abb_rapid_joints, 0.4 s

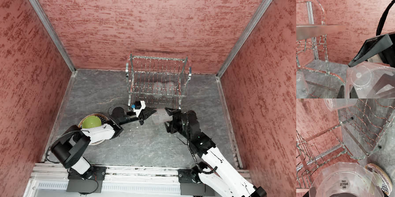R joints 33 52 40 -13 -5 109, 268 -117 235, 71 55 -43, -53 3 -85, 71. L joints -39 95 42 62 34 -6, 286 -52 254, 28 -95 12, -96 -27 3, 6. Camera -81 -11 991, 51 -1 -86, 3 -100 3
T_ROB_R: MoveAbsJ [32.6,51.6,39.8,-13.5,-5.3,109.2], vmax, fine, tool0;
T_ROB_R: g_MoveTo 70.7;
T_ROB_L: MoveAbsJ [-39.0,95.0,41.6,61.9,34.0,-6.3], vmax, fine, tool0;
T_ROB_L: g_MoveTo 5.8;

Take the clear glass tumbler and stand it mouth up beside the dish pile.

T_ROB_R: MoveAbsJ [32.5,51.7,39.7,-13.2,-5.4,109.2], vmax, fine, tool0;
T_ROB_R: g_MoveTo 92.7;
T_ROB_L: MoveAbsJ [-39.3,94.9,41.4,61.5,33.7,-6.4], vmax, fine, tool0;
T_ROB_L: g_MoveTo 0.0;
